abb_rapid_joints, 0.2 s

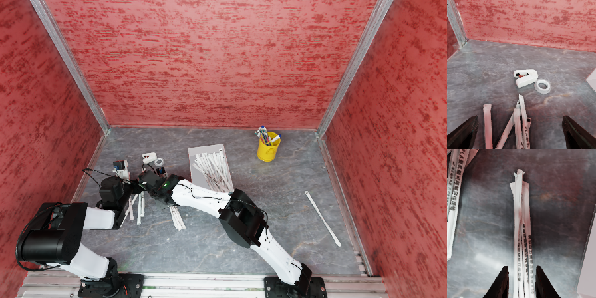R joints 61 135 116 -49 14 34, 298 154 61, 39 19 -90, 42 -91 -1, 26. L joints 2 90 20 51 0 -5, 386 311 96, 94 2 -34, 4 -100 8, 89. Camera -121 -55 894, 63 0 -78, 1 -100 1
T_ROB_R: MoveAbsJ [61.0,135.3,115.9,-49.0,13.9,34.0], vmax, fine, tool0;
T_ROB_R: g_MoveTo 25.9;
T_ROB_L: MoveAbsJ [1.6,89.9,19.7,50.6,0.2,-5.3], vmax, fine, tool0;
T_ROB_L: g_MoveTo 89.4;

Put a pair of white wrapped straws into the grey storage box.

T_ROB_R: MoveAbsJ [61.8,139.2,120.5,-50.6,14.0,34.3], vmax, fine, tool0;
T_ROB_R: g_MoveTo 40.9;
T_ROB_L: g_MoveTo 89.6;
